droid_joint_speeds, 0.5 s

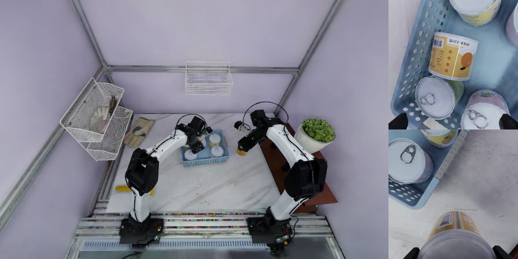R joints 8 99 89 -65 -10 -31, 365 -219 166, 22 21 -95, 65 -76 -1, 66. L joints -34 112 95 -47 -8 30, 406 53 135, 43 -14 -89, -82 -48 -33, 88. Camera -122 68 892, 63 -2 -77, -1 -100 1

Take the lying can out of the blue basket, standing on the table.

[0.01, 0.01, 0.01, -0.01, 0.01, 0.01, 0.39, -0.08, 0.11, 0.06, 0.10, -0.07, 0.17, 0.00]
